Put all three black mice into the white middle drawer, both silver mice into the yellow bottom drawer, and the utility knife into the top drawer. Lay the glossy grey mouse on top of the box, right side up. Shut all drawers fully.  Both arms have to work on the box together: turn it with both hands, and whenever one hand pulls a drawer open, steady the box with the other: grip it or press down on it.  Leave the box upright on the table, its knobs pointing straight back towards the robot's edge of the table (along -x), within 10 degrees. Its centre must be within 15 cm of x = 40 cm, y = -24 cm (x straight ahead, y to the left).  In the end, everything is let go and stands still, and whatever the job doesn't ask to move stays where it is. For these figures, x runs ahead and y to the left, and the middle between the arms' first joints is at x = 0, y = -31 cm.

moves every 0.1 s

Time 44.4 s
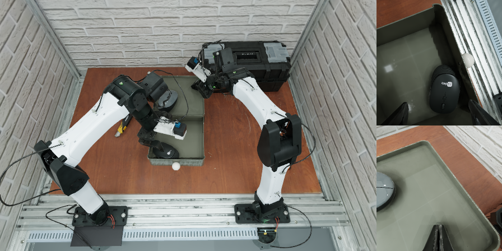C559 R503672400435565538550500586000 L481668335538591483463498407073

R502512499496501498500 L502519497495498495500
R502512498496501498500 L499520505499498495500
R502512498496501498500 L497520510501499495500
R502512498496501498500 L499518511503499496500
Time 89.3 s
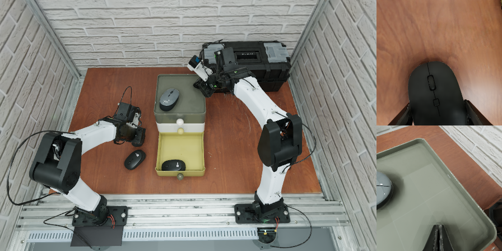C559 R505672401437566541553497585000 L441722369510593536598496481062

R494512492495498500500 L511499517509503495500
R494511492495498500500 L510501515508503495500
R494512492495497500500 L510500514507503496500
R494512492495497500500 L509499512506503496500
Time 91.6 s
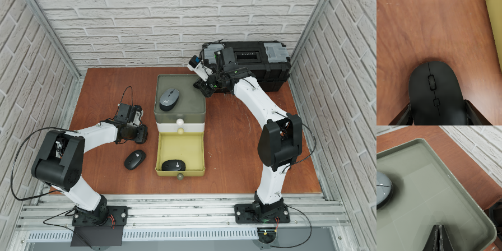C559 R505672401437566541553497585000 L443723373515590542597494478063

R494511492495498500500 L499498501500500500515
R494512492495498500500 L500498501500500500510
R494512492495498500500
R494512492495497500500
R494512492495497500500
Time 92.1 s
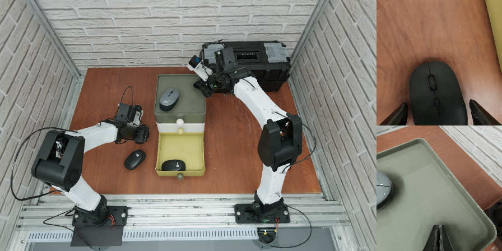C559 R505672401437566541553497585000 L443723373515590542597494478075

R494511492495497500500 L499486501
R494512492495498500500 L499475500
R494512492495498500500 L500453500
R494512492495498500500 L500436499
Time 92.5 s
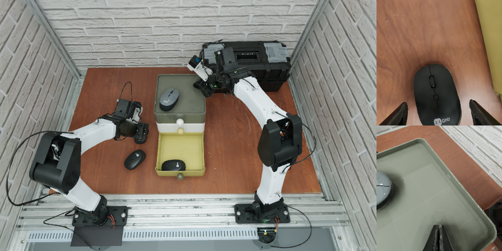C559 R505672401437566541553497585000 L444718374515590541597494478075

R494512492495497500500 L502427489499508503495
R494511492495497500500 L503429477495516506495
R494512492495497500500 L509442457490525511491
R494512492495498500500 L515452443486531514491
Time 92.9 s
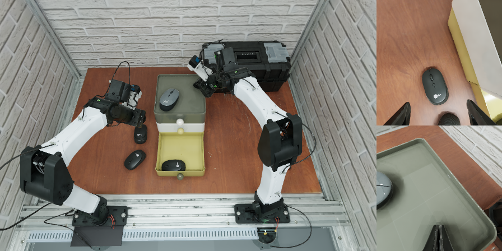C559 R505672401437566541553497585000 L447690373517589542594499465066

R494512492495498500500 L524464432485534515491
R494512492495498500500 L528471428485534515492
R494512492495497500500 L534482429486533515495
R494511492495497500500 L538490432487532516500
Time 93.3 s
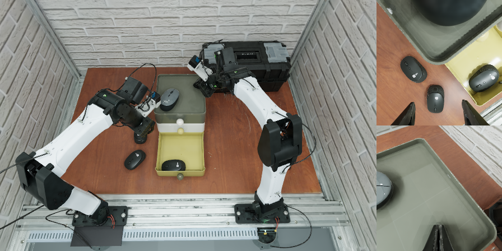C559 R505672401437566541553497585000 L462678355519595526574503433057

R494512492495497500500 L542503441488530516500
R494512492495498500500 L544516450489529517500
R494511492495498500500 L545530461489528518500
R494512492495498500500 L546535468491528517500
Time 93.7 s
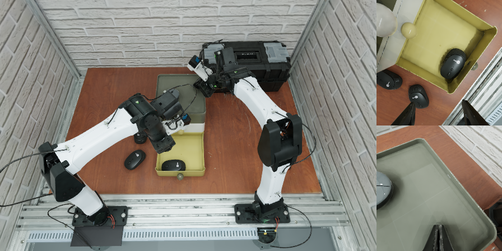C559 R505672401437566541553497585000 L480682339512599510546503411057

R494512492495497500500 L545539478492529516500
R494512492495497500500 L543541485493531515500
R494511492495497500500 L530538492494527513500
R494512492495498500500 L518535496494524512500
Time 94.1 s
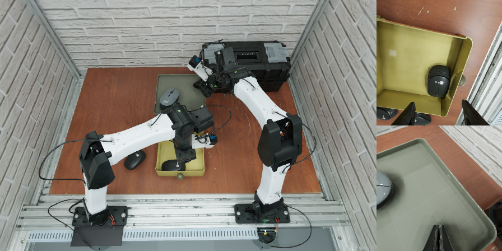C559 R505672401437566541553497585000 L497694335502600501517501402057

R494512492495498500500 L503521498496515508500
R494511492495498500500 L497509499498509506500
R494512492495497500500 L494503497499505504500
R494512492495497500500 L494502498499503504500
